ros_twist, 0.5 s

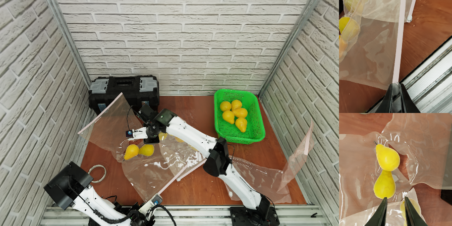R 320 180 127, 14 41 -90, 95 19 24, 29. L 36 157 52, 65 -23 -72, -61 -72 -32, 13. Camera -127 67 883, 63 -1 -78, -1 -100 0

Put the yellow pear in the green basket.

right_twist: {linear: {x: -0.024, y: -0.024, z: -0.040}, angular: {x: -0.09, y: 0.00, z: -0.18}}
right_gripper: {position: 0.068}
left_twist: {linear: {x: 0.000, y: 0.000, z: 0.000}, angular: {x: 0.00, y: 0.00, z: 0.00}}
left_gripper: {position: 0.009}
